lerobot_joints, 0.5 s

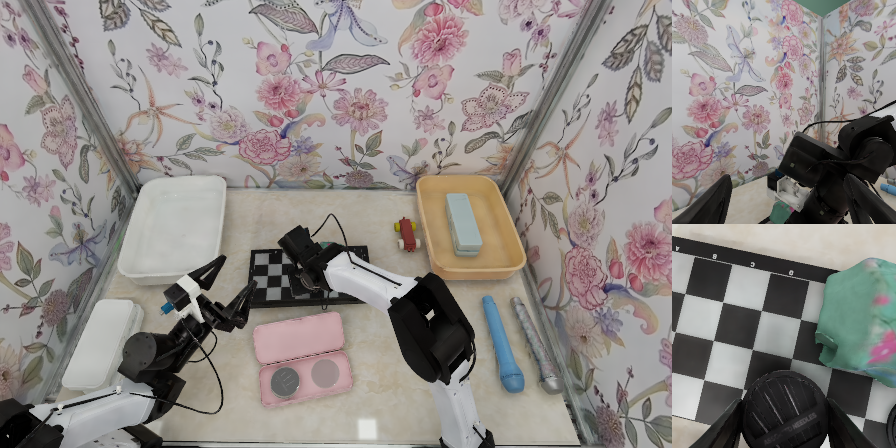R joints 43 120 91 -35 12 24, 387 6 69, 46 13 -88, 27 -96 0, 60. L joints -28 65 9 79 10 -5, 265 129 282, 72 -58 39, -63 -78 0, 82. Camera -128 -48 898, 64 -1 -77, 0 -100 1
{"right_j1.pos": 42.9, "right_j2.pos": 119.7, "right_j3.pos": 90.9, "right_j4.pos": -35.4, "right_j5.pos": 12.2, "right_j6.pos": 23.9, "right_grip.pos": 64, "left_j1.pos": -27.6, "left_j2.pos": 64.9, "left_j3.pos": 9.2, "left_j4.pos": 79.2, "left_j5.pos": 10.4, "left_j6.pos": -4.9, "left_grip.pos": 88}

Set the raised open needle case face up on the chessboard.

{"right_j1.pos": 43.0, "right_j2.pos": 121.2, "right_j3.pos": 88.4, "right_j4.pos": -31.2, "right_j5.pos": 12.9, "right_j6.pos": 23.9, "right_grip.pos": 52, "left_j1.pos": -27.2, "left_j2.pos": 65.1, "left_j3.pos": 8.6, "left_j4.pos": 79.0, "left_j5.pos": 10.1, "left_j6.pos": -4.9, "left_grip.pos": 88}
